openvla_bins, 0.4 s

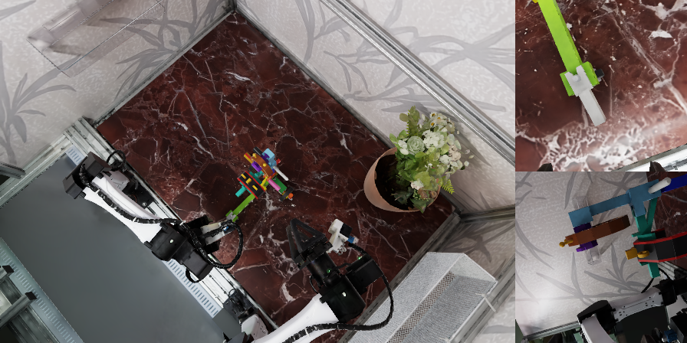R 85 132 800, -55 -78 31, -13 45 88, 46. L -133 181 1012, 38 -5 92, 37 92 -11, 57. Camera 1166, 0 -21 -98

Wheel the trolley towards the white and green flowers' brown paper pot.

128 128 128 128 128 128 124 133 125 141 120 128 100 157
